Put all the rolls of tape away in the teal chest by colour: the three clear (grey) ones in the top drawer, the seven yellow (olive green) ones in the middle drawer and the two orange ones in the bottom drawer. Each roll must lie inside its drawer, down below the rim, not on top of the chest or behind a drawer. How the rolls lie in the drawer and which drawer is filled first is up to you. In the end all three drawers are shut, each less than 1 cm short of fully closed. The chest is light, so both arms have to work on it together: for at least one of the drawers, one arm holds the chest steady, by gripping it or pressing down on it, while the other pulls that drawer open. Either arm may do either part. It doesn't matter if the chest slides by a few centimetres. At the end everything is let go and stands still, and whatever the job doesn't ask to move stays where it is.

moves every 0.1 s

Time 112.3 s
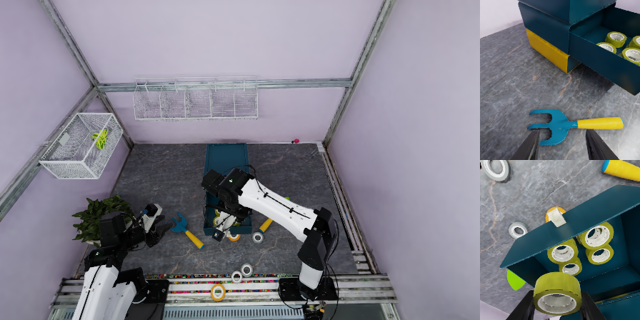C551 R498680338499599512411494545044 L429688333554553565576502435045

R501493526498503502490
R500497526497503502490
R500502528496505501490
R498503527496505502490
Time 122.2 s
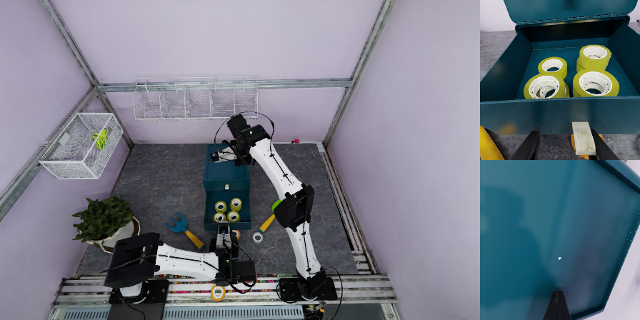C551 R498671391473589538474455586000 L481698328490542590599508507045

R501508499 L509489532501503496500
R501508498 L510490535502503497500
R501508498 L508491529502503497500
R501507498 L509490534502502496500
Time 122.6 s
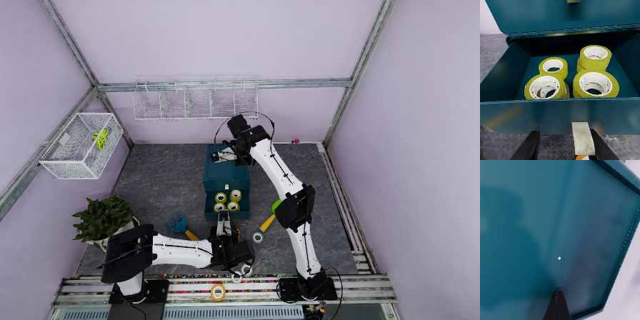C551 R498671391473588539474455585000 L481697337490542590599508507045

R502508498 L510489536502503496500
R502508498 L509489530502503495500
R501507498 L509488534502503495500
R501507498 L509488536502503496500
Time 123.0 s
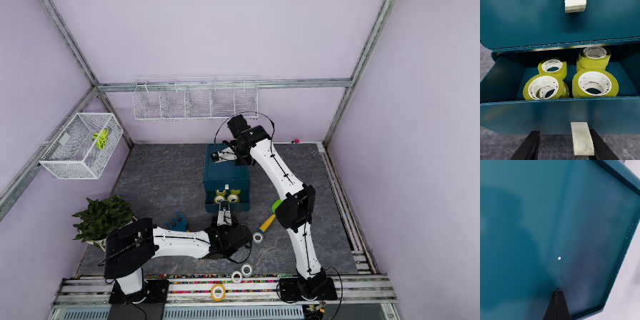C551 R498671391473588539474455585000 L481697348490543590599510507045

R501507498 L509488530502503495500
R502507498 L509489533503502495500
R501507498 L510490535504502496500
R501507498 L510491537503502496500
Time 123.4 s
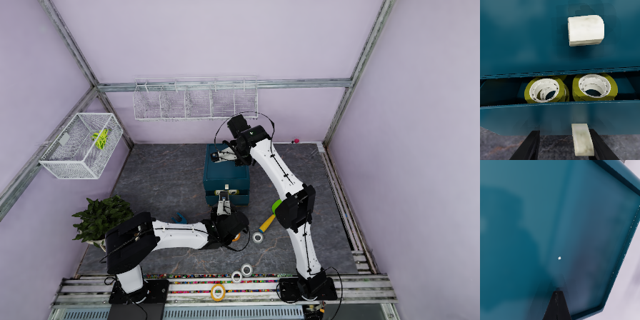C551 R498671391473588539474455585000 L480697357491543590599509506045

R501507498 L510491536503502496500
R502507498 L510491528503502496500
R502507498 L511491523503502496500
R502507498 L511491515503502496500
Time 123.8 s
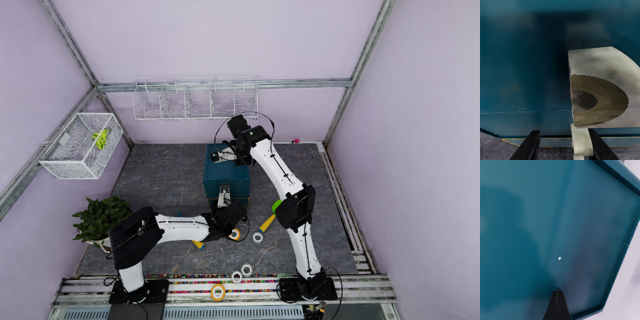C551 R498671392473588539474454585000 L480697364491544590599510505045

R501507497 L510490512504501495500
R502507496497500498500 L509490502504501494500
R502507497497500498500 L509490493504501494500
R502507497497500498500 L510485480504502495500
